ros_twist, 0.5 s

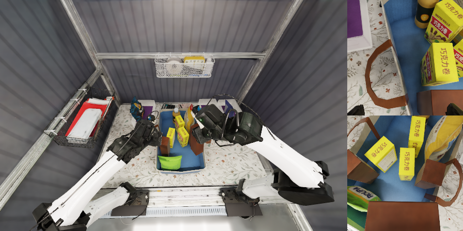R 230 -57 327, 50 26 -82, 45 -89 -1, 41. L 272 171 241, 68 -17 -71, -24 -97 0, 77. Camera -50 61 797, 63 -1 -77, -2 -100 -1

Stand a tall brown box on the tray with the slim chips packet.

right_twist: {linear: {x: 0.054, y: -0.090, z: 0.044}, angular: {x: -0.02, y: -0.01, z: -0.08}}
right_gripper: {position: 0.034}
left_twist: {linear: {x: -0.080, y: -0.069, z: -0.008}, angular: {x: -0.02, y: -0.01, z: -0.11}}
left_gripper: {position: 0.076}
